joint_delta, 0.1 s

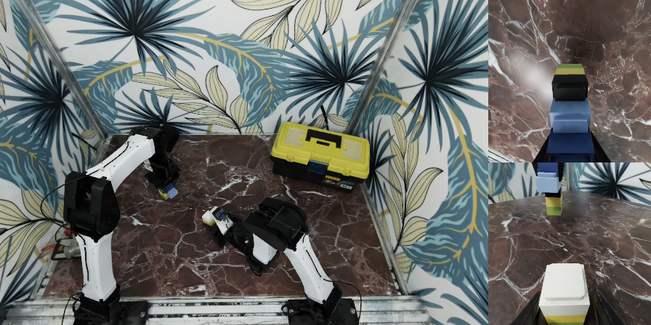R joints 48 128 31 84 1 -1, 290 37 30, 63 74 -23, 76 -65 0, 49. L joints -18 119 105 -78 0 -66, 376 185 116, -4 1 -100, 74 -67 -4, 31. Camera -125 -67 881, 62 -2 -78, -1 -100 1

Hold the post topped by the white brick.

R500500500500495499457 L444464460524499421469
